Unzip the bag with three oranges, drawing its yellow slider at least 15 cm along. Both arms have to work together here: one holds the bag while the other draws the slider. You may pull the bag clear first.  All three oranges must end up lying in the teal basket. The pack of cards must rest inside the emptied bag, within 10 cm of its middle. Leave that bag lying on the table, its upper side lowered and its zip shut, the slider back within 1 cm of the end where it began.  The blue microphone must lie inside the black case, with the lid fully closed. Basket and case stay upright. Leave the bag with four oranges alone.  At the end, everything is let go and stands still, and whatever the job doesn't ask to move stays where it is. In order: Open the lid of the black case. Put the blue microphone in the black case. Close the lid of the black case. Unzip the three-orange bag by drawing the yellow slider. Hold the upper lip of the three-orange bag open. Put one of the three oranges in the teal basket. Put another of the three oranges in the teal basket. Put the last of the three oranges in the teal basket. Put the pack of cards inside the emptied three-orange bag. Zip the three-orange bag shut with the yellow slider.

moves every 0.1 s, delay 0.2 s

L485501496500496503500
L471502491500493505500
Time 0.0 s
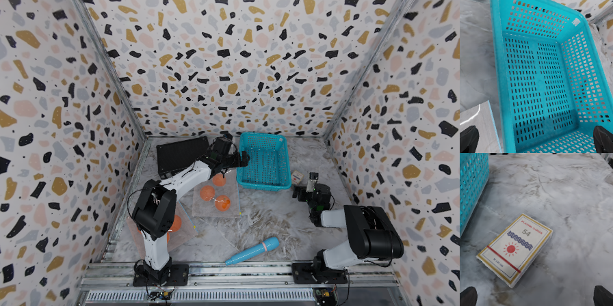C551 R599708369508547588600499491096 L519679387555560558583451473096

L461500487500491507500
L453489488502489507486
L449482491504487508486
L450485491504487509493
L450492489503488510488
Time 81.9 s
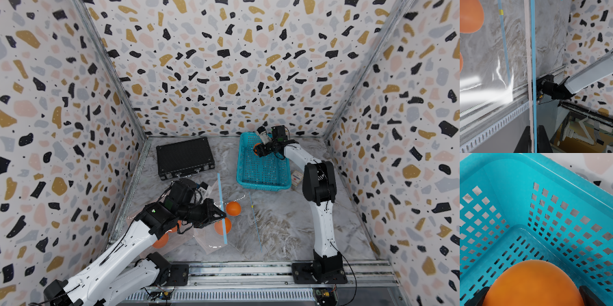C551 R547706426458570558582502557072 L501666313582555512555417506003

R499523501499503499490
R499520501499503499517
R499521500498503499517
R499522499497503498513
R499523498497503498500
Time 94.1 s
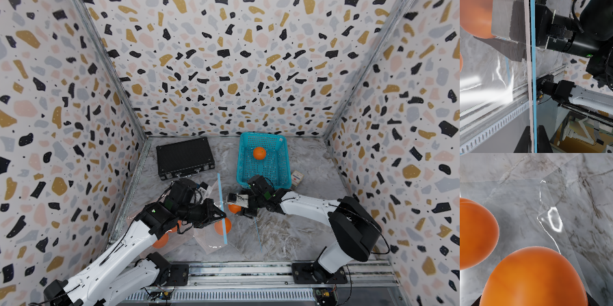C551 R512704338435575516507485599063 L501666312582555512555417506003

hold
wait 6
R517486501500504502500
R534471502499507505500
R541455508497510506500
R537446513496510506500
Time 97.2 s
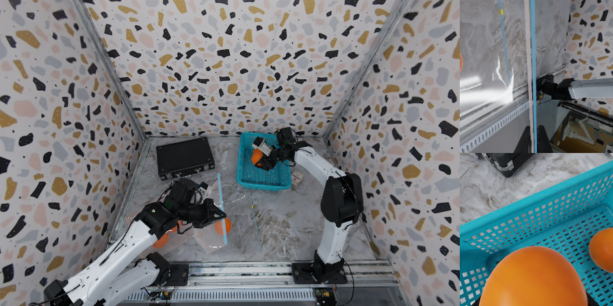C551 R540689392445577533555503584063 L501666312582555512555417506003

R507533528498512495500
R505532522500510496500
R503533517501509496500
R502534514501507497500
R501540509499505497500
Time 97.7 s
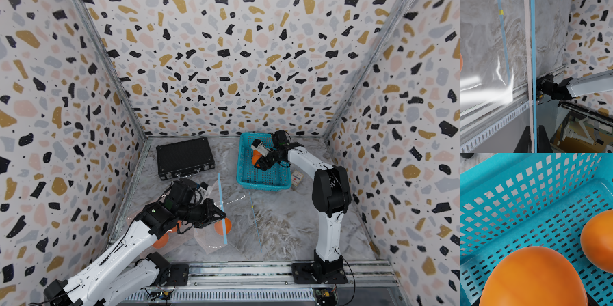C551 R543700399453581536564503577063 L501666312582555512555417506003

R501538507499504498500
R500532506499503498500
R500522506500503499500
R500515506500503499500
R500514505500503499525
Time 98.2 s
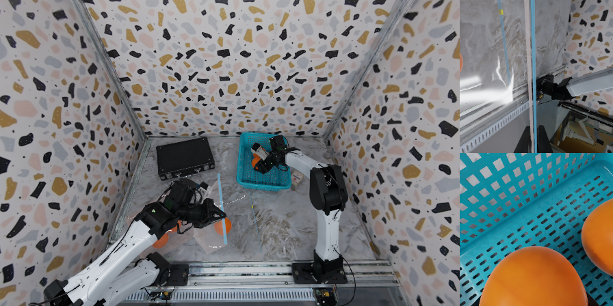C551 R543709400455581537566502575063 L501666312582555512555417506003

R500514503499502498525
R500514502499502498515
R500514502498502498500
R501513502498502498500
R500511501
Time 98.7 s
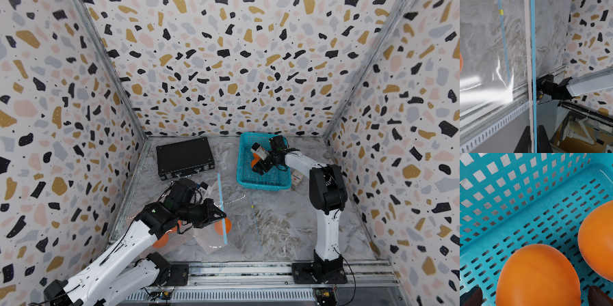C551 R543710401455581538566501575087 L501666312582555512555417506003

R499480501
R498450501
R497449501
R498459499
R499474494
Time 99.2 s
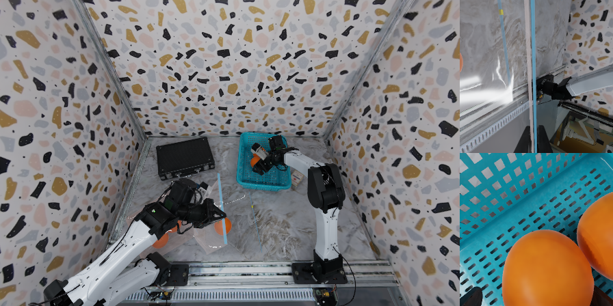C551 R544707402457582537568502573087 L501666312582555512555417506003

R499482493
R499482496
R498481498
R498480500503499501500
R498482501503500502500
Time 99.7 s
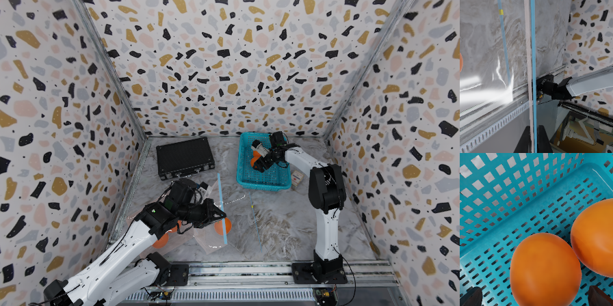C551 R544706401458584535568503573087 L501666312582555512555417506003

R498488501
R499496501
R499503500
R499504500
R500505500
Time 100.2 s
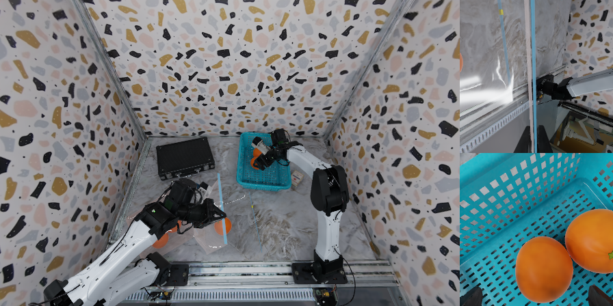C551 R544700401457582538568501574087 L501666312582555512555417506003

R500504500
R499504500
R499504500
R500504500
R500504500
R500504500
R497489484499500502500
R493474468499501504500
R488461452499501507500
